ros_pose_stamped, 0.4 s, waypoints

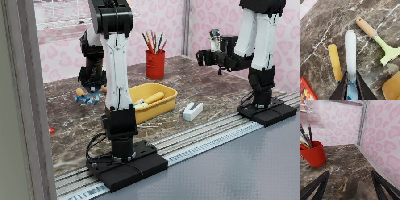R 348 -360 129, 95 -29 -13, -28 -96 4, 97. L 387 193 71, 49 -16 -86, -58 -79 -19, 16. Camera -725 739 562, 74 -54 -40, -59 -81 1
right_pose: {position: {x: 0.3483, y: -0.3596, z: 0.1293}, orientation: {x: 0.746, y: -0.096, z: 0.650, w: 0.109}}
right_gripper: {position: 0.0968}
left_pose: {position: {x: 0.3870, y: 0.1935, z: 0.0712}, orientation: {x: -0.908, y: 0.324, z: -0.267, w: 0.008}}
left_gripper: {position: 0.0164}

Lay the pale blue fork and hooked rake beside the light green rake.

right_pose: {position: {x: 0.3484, y: -0.3596, z: 0.1294}, orientation: {x: 0.745, y: -0.096, z: 0.651, w: 0.109}}
left_pose: {position: {x: 0.3934, y: 0.1985, z: 0.0510}, orientation: {x: -0.909, y: 0.309, z: -0.278, w: 0.023}}
left_gripper: {position: 0.0000}
